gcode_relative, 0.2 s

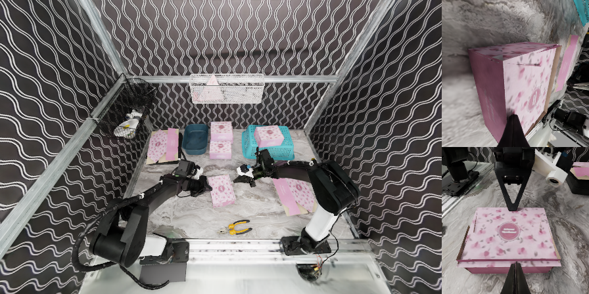R 281 -22 96, -13 91 -38, 99 15 3, 0. L 254 110 80, 12 -69 -71, 13 -70 70, 0. Camera -60 72 799, 63 -3 -78, -5 -100 0

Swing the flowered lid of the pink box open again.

T1 G91 G1 X0.6 Y3.5 Z-26.4 A4.5 B1.4 C0.0 S0.0
